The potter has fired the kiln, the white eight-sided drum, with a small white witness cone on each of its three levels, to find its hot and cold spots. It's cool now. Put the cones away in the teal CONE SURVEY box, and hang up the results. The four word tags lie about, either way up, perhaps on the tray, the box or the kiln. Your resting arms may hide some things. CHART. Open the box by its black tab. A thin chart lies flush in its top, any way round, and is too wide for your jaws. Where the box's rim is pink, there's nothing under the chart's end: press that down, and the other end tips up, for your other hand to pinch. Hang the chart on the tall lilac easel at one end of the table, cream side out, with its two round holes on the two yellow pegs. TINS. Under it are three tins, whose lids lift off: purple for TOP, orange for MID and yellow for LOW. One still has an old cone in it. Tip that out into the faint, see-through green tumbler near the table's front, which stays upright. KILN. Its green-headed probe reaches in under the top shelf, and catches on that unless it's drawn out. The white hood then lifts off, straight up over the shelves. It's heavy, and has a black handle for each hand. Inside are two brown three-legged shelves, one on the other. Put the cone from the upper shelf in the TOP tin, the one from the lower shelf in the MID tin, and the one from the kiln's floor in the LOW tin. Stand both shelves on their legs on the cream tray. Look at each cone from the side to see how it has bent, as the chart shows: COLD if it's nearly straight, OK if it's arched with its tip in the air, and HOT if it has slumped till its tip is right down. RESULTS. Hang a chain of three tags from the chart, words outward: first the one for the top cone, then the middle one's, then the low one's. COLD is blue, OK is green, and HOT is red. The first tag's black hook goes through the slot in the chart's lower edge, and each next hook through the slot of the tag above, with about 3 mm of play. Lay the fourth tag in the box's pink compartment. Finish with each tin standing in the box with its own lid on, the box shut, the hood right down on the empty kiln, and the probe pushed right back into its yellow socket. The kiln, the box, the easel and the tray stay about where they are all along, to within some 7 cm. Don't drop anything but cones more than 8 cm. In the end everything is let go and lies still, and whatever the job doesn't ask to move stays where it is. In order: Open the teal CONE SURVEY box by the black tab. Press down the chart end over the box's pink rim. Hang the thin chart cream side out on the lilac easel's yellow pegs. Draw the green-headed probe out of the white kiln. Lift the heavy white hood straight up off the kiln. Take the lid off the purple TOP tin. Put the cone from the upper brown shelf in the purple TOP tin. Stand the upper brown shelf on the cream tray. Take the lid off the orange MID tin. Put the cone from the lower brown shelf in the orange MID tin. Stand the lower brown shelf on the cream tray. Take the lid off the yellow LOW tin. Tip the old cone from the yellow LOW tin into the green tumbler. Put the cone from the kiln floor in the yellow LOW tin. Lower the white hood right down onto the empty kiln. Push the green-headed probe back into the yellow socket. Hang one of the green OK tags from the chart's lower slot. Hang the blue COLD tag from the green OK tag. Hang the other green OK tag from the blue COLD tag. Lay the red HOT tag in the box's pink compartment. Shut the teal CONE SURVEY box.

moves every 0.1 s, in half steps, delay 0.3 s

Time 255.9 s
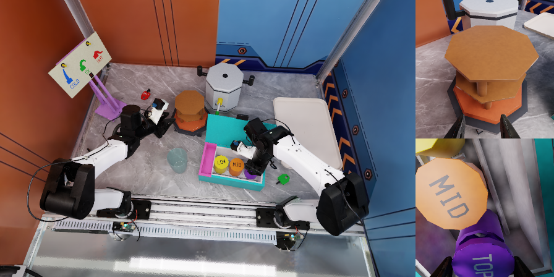C562 R550708330498600502551500586058 L467691377564540566572499430037

hold
hold
hold
R500504502
R500506504
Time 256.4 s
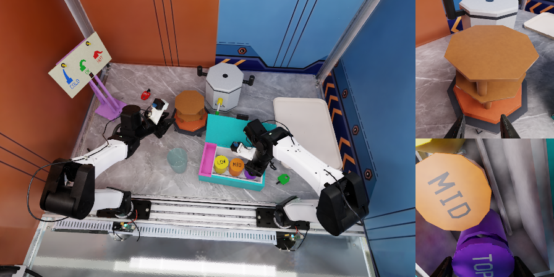C562 R550709329498600501551500586058 L467692377564540566572499430037

R500510502
R500512502
R502512500
R502510500
R500506500
R502506500
R502506500
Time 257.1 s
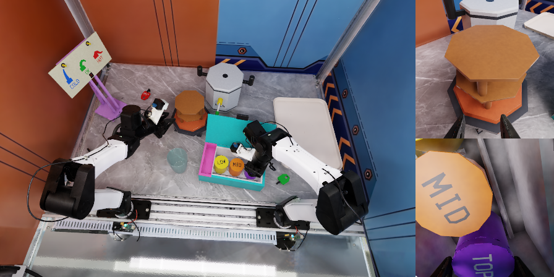C562 R550711329498600501551500586058 L467692377564540566572499430037

R502506500
R502506500
R502506500
R502506500
R502506500
R500506500
R500506500
R500506500
R500506500
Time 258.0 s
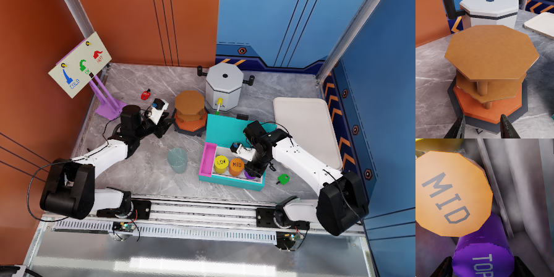C562 R550711329498600502551500586058 L467692377564540566572499430037

R500506500
R500506500498500498520
R500506500498500498520
R500502500498500500512
R502494502
R502494500
R502494500
R500494500
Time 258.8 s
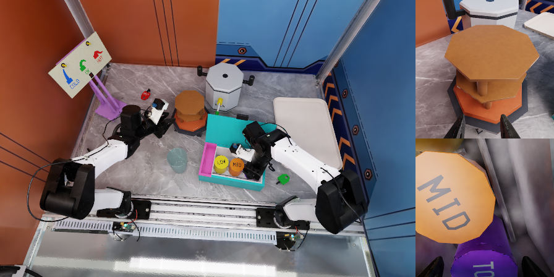C562 R550712329498600501551501586076 L467692377564540566572499430037

R500494502
R500494502
R500494502
R500494502
R500494502
R500494502
R500496502
R498496504
R498498504
R498498504
hold
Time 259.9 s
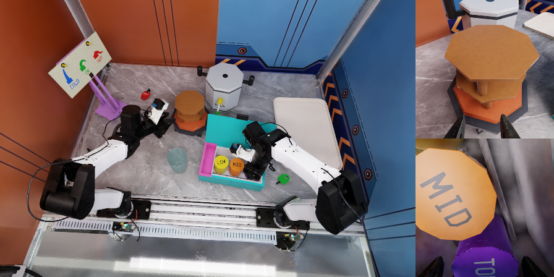C562 R550712328498600500551501586076 L467692377564540566572499430037

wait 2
L507502512502498498500
L516502525504496498500
L524508531504498498500
L530502532506500498500
L522484529508498496500
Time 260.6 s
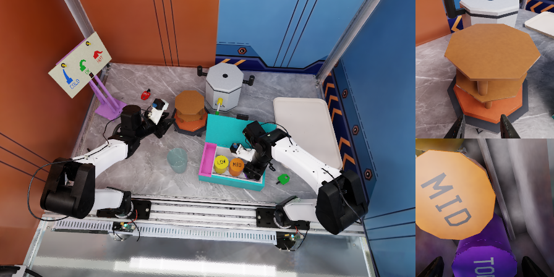C562 R550712329498600500551501586076 L467694378563541565572499431037

L514466527512498495500
L510456525514498493500
L514456531514498493500
L518460533514498493500
L516462531512498495500
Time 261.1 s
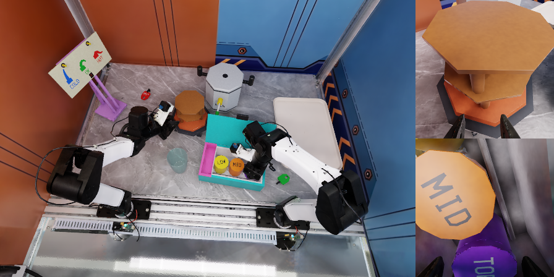C562 R550712329498600501551501586076 L470699379563545564572497430037

L516462529512498495500
L518462531512498495500
L518464529510498495500
L520468529510498495500
L520466529510498493500
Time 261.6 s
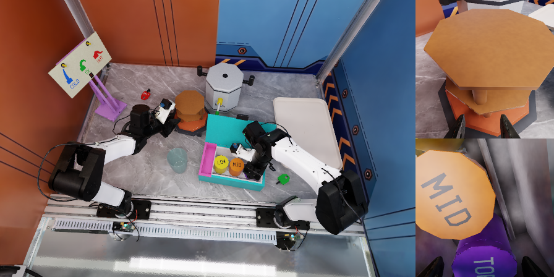C562 R550712329498600501551501586076 L472699382563544564572498431037

L520466529510500493500
L514466525510500493500
L509466521510498495500
L509466519510498495500
L509466519510498495500
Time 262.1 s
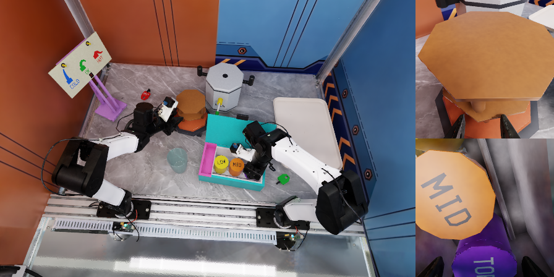C562 R550712329498600501551501586076 L474699384563543564572498431037

L509466519510500495500
L507470516508500496500
L505482510506500496500
L502494504
hold
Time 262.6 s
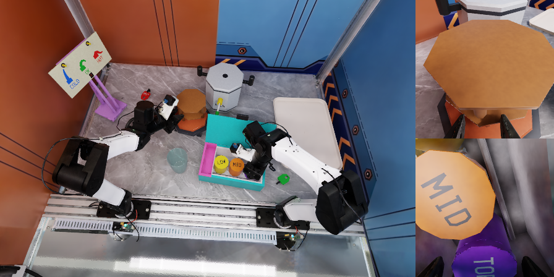C562 R550712329498600501551501586076 L475695386563541566572500431037

hold
hold
hold
L500502498498500500463
L500502498498500500463
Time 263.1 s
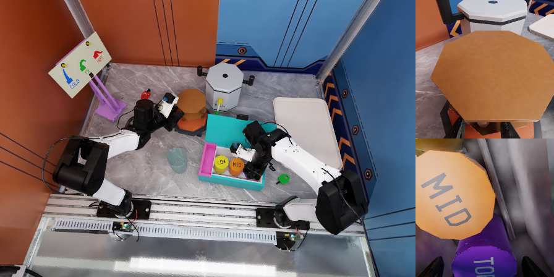C562 R550712329498600501551501586076 L475694387564539567572500431037

L500502498498500500483
L500502498498500500488
L500502498498500500488
L500502498498500500488
hold
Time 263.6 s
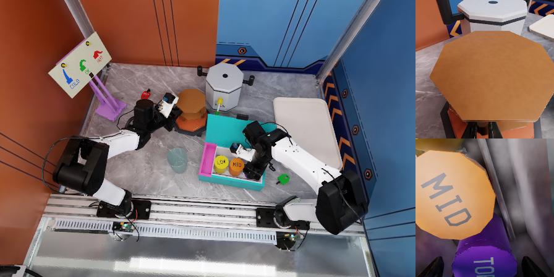C562 R550712329498600501551501586076 L475694387564539567572500431013

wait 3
R502472496498500498500 L498486492494500502490
R505444490496500496500 L495470488488500505490
R504424498504506504500 L495444488490500505490
R506424500511510509500 L497424490
R514434501519516517500 L506406496502504500490
R517440509523520523500 L514402497506506498490
R513450515524520525495 L538414500506514498490
R509460517521518523495 L560428498506520498490
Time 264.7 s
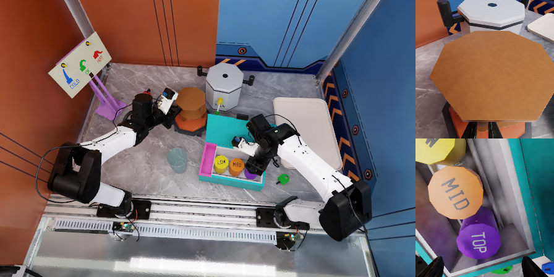C562 R551699331494599509554496584076 L475686386563544564572497431013

R503466522519516523494 L576436497506526498490
R497478520515510517494 L558458501504522498490
R498476526517510519494 L560474500502520500490
R500472530519510521494 L568480502504522500490
R506466538524514525494 L584472505506526500490
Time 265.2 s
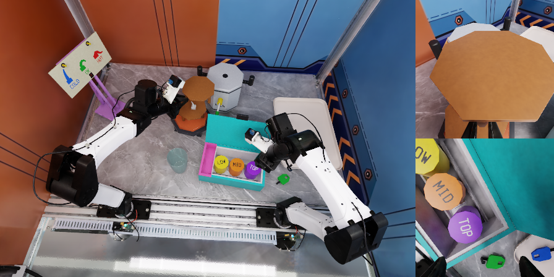C562 R556689334484595527565489575068 L486672386570542558564497424013

R498474530519508519494 L566472502508520500490
R496472532519506519494 L564470502508520498490
R498470538521506521494 L568470500508522498490
R507460546526510525494 L586468505508526498490
R500466538523504519494 L566476500508522498490
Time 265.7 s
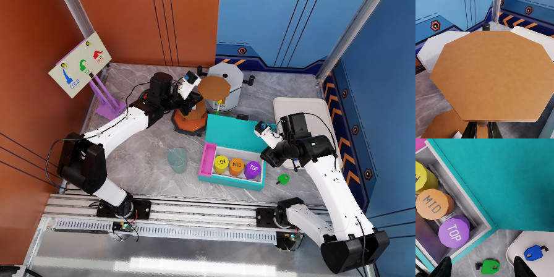C562 R558684337479590538572488568058 L498671386576543549556496417013

R496464540525502519494 L566476496506522500490
R497460544527504520494 L568476496506524500490
R505452552531508524494 L586470501506526498490
R507448554533508524494 L594474496506530498490
R505446554534508526494 L594480490504530500490
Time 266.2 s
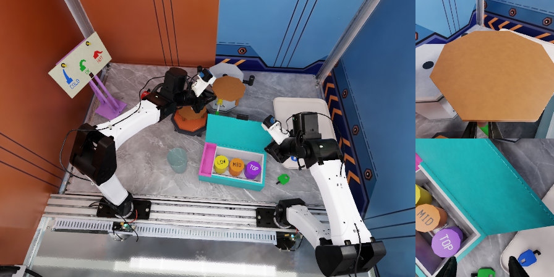C562 R562679342475583549579488561048 L512668387581543540546495411013

R505446554534508526494 L592482491504530500490
R507442554534508528500 L589482489504528500490
R507440554534508528500 L589484487504528500490
R509440552534508528500 L587488485502528500490
R507444548532508526500 L581488489504526498490
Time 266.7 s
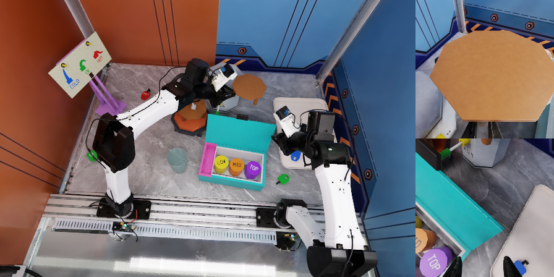C562 R567670350472569566586488549038 L534665387587543525530495405013

R509450544527506524500 L570486492506522498490
R506458538525504521500 L558486493506518496490
R504466532521502517500 L546484493508516496490
R502472528519500515500 L538484494508514496490
R499476524515500513500 L532486496508512496490
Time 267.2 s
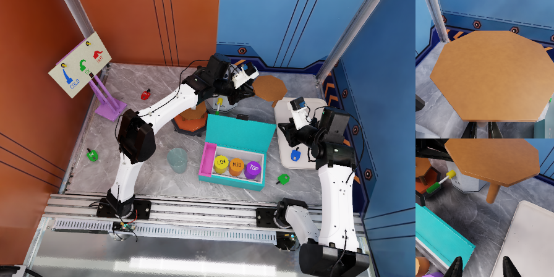C562 R571662356471557577591492541038 L548664386589543515519496402013

R499480522515500511500 L526488496506510496490
R497484520513498509500 L518492495506510496490
R501488522515500511500 L512492495504508496490
R503488524515502515500 L508492496506508496490
R506488526517504517500 L506490498506506496490
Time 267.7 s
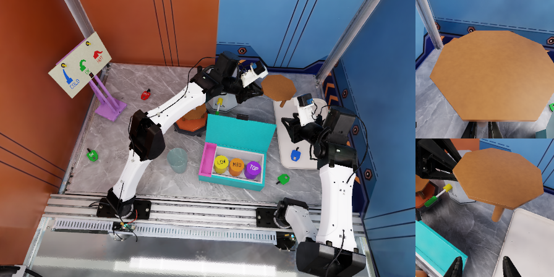C562 R573659358470551580592494538038 L554663386590541512515497401013

R506482528521504519500 L506488498506506496490
R501480524519502515500 L506488498506506496490
R497478518517500511500 L506490498506506496490
R495478514514498507500 L504494498504504498490
R495484512512498505500
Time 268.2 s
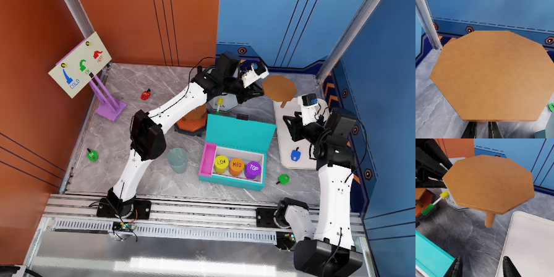C562 R575660360471546584594499533038 L554662386591541511513497401013

R495488510510496503500
R495490510508496504500
R495490510508496502500
R496492508506498502500
R498496506
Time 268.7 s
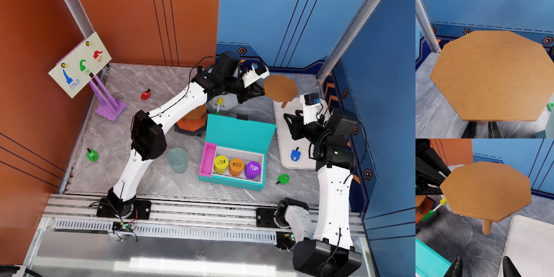C562 R574658361470542585594500533038 L555662386591540510511498401013

hold
hold
hold
hold
hold
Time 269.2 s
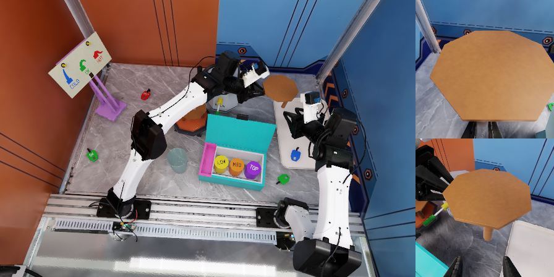C562 R574657362469539586594500534038 L555662386591540510511498401013

hold
R506506508504500502500
R513510515510502501500
R508516532508502504500
R502512542506504502500
R498502542506504500500
R494500534506504498500
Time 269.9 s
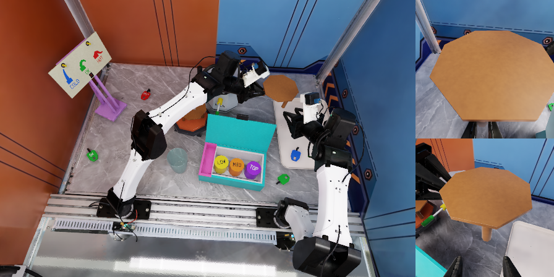C562 R575660364469538587594501534038 L555662386591540510511499401013

R496500528504504498500
R497502524
R499506522
R501502518
R499502516502504498500
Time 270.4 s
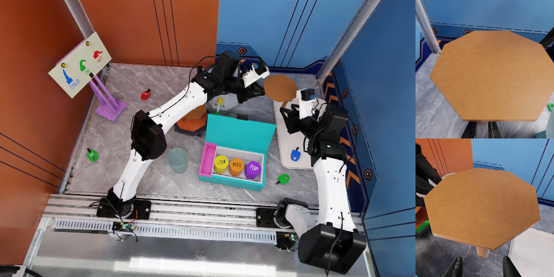C562 R573662371467538587594502534038 L555662386591540510511499401013

R499506516
R497506516500502498500
R499504512
R502500508
R504496506
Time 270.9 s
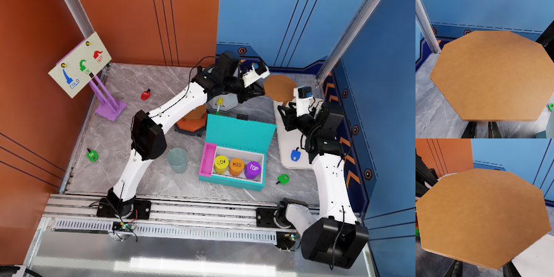C562 R572664373467538587594502535038 L555662386591540510511499401013

R504496506
R504496504
R504496504
R502496504
R502498502
R500498502
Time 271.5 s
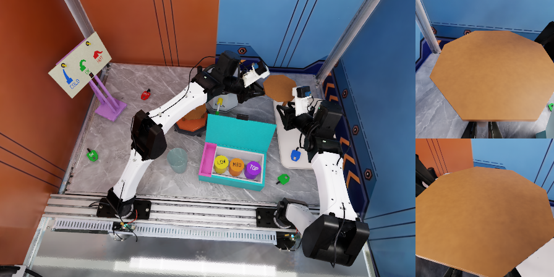C562 R572664374468538587594502534038 L555662386591540510511499401013

hold
hold
hold
R500498500500500502462
R500500500500500502462
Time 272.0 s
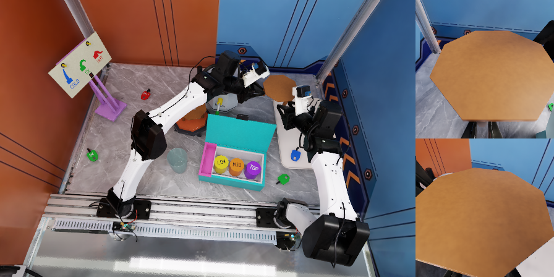C562 R572664374469538587594501533038 L555662386591540510511499401013

R500498500500500500484
R502500500500502500487
R502500500500500500487
R502500500500500500487
hold
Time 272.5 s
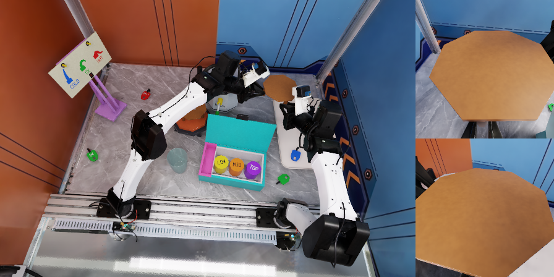C562 R572664374468538587594501534014 L555662386591540510511499401014

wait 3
L498500500500500500522
L498500500500500500522
L498500500500500500518
L498504500
L498504498
L498504498
L498504498
L498504498
L498504498
L500504498
L498504498
L498504498
L498504498
L500504498
L498504498
L498504498
L498504498
L500504498
L500504498
L474492494500502500500
L447480491502504498500
L423466489505504490500
L408432497515500479500
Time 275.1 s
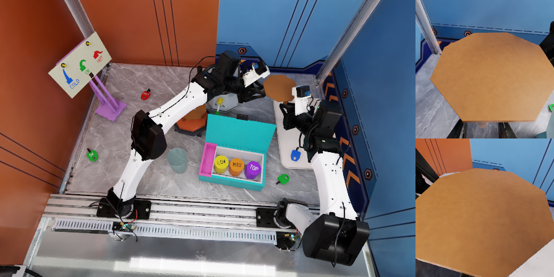C562 R572664374468538587594501534014 L554665385591542509511497401033

L422414503520500473500
R517512513504500498490 L430420504524500471500
R534528528506500494490 L432442502522500473500
R551542543508500492490 L422470499517500475500
R540540536508498492490 L444466503515500479500
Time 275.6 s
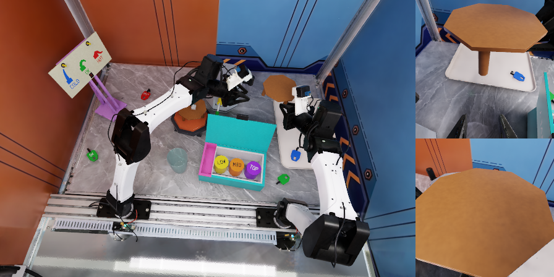C562 R572664374468538587594501534014 L539663384592538511513496401033

R538540534508498494490 L446462503517498479507
R540538532510498493490 L442464499519496479507
R552548539510500493490 L426478494517494479500
R544544529506500496490 L440472502515494481500
R542546528506500496490 L442470501517494479500
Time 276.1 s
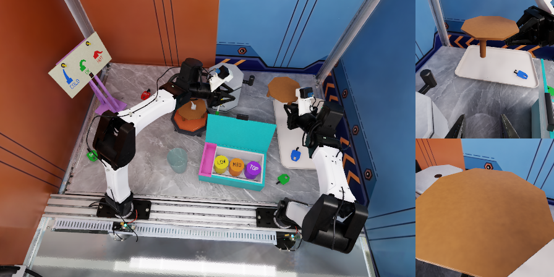C562 R581672380470538588594499533014 L525666384594532514515497401039

R542544530508498496490 L442476495517494479500
R552556533508500496490 L429488488515492479500
R544552525 L442478495515492483500
R541552522506500498490 L444476493517492483500
R544546525508500496490 L443480485519492483500
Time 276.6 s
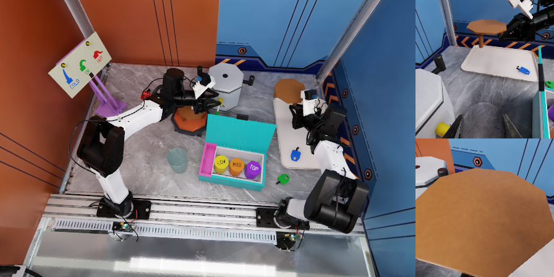C562 R591683386473538588595498530014 L511671383595525521522498402039

R552558529506500496490 L431494478517490483500
R543552521 L443490485517492485500
R543548523506500496490 L447488487517492485500
R544542527508500496490 L445492483519492485500
R552550533508500496490 L434504476519490485500
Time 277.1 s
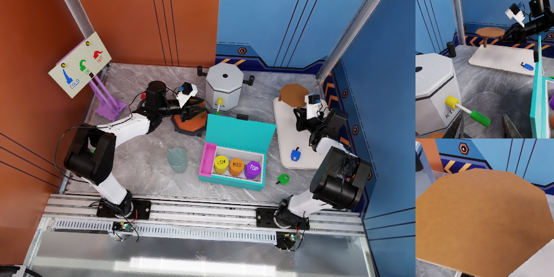C562 R600696389475540588596500528014 L498676380594519529529500404039

R544540529508500496490 L449496481517492487500
R540536526508500496490 L451496485517492489500
R533536524510500495490 L449500485519490489500
R536546526508500496490 L435516482517488491500
R527538518506500498490 L453508489515492491500
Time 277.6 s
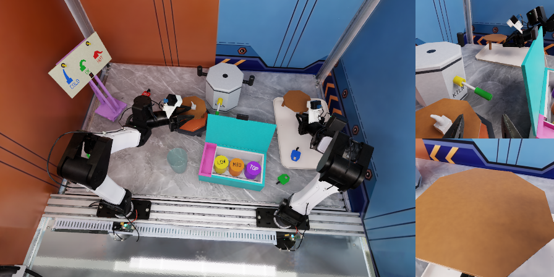C562 R607708392476541588597500526014 L487682376593514535535502406039

R517528513506498498490 L461510492512492493500
R511514511508498496490 L468518496508492496500
R507514510506498496490 L464538494498492498500
R506518508 L466538498496492498500
R504518506 L474528500498494498500
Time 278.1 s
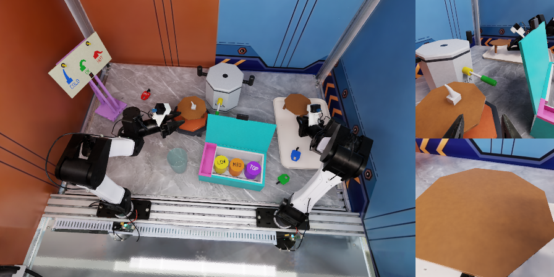C562 R611715394477540589597500525014 L477687373590509542542505409039

R504518506 L480522499500494498500
R504522504502498500490 L486516499
R504524502 L488510499
R502526500500498502490 L490506501500498498500
R502526500 L492506500
